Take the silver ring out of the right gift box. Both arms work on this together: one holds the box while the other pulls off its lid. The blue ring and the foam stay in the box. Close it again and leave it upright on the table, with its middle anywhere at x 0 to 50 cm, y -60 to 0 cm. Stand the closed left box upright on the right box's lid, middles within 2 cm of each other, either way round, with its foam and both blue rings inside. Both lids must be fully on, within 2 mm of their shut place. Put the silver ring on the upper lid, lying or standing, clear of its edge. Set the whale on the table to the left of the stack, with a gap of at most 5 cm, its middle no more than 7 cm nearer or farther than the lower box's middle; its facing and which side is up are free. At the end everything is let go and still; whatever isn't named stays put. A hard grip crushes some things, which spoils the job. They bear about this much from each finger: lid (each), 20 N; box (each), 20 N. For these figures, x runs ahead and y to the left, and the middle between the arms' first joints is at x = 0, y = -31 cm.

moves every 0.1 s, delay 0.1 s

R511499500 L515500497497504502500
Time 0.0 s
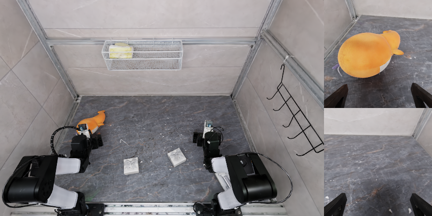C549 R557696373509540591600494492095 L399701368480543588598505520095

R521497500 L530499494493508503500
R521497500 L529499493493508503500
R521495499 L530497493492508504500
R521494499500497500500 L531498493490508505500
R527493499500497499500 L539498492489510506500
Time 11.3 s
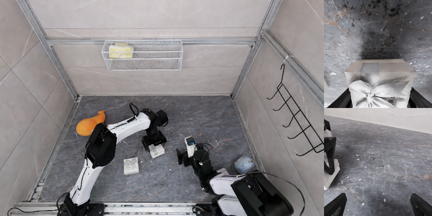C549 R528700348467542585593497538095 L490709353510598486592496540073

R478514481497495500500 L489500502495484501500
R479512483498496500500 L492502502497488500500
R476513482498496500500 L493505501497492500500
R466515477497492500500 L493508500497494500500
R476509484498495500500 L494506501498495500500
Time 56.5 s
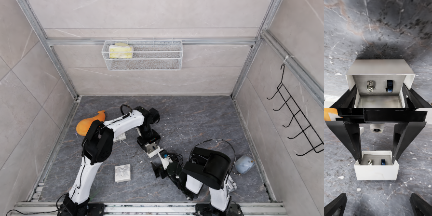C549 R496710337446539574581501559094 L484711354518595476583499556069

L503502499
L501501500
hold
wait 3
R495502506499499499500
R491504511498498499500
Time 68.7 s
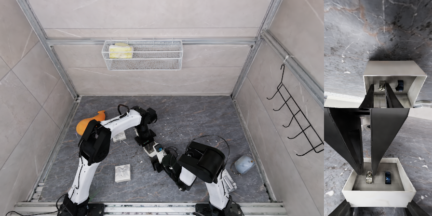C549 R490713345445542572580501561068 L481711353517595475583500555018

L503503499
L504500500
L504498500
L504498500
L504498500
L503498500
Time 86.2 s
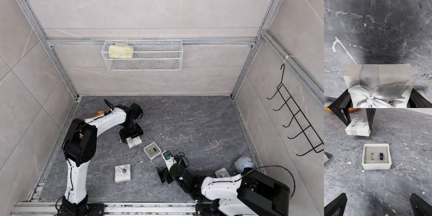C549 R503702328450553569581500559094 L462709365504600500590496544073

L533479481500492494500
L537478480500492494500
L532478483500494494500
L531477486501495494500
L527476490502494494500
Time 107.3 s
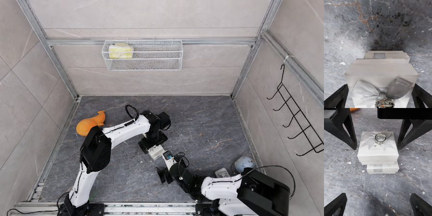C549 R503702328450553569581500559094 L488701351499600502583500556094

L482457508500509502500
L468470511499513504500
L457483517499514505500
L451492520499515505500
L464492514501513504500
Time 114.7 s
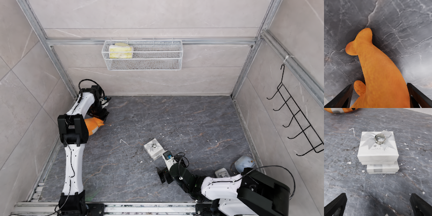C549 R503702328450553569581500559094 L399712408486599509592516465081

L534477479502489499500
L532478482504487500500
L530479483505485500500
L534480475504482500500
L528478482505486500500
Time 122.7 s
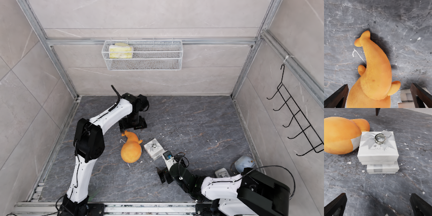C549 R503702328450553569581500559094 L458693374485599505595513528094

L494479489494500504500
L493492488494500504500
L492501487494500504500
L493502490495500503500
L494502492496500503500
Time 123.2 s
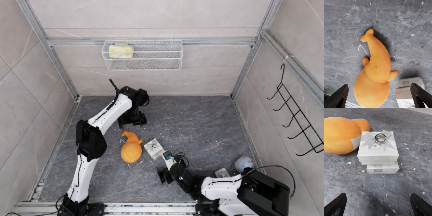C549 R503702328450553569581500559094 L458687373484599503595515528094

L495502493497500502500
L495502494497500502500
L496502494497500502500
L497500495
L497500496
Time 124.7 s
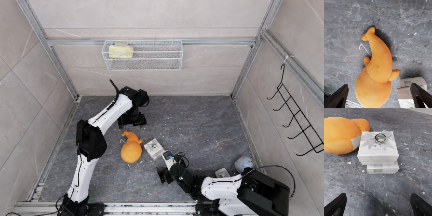C549 R503702328450553569581500559094 L458688373483599501595516528094

L497499496
L497499496
L497499496
L497499496
L497499496
L497499496
L497499496
L497499496
L497499496
L497499496
L497499496
L497499496
L497499495
L497499496
L497499496
done
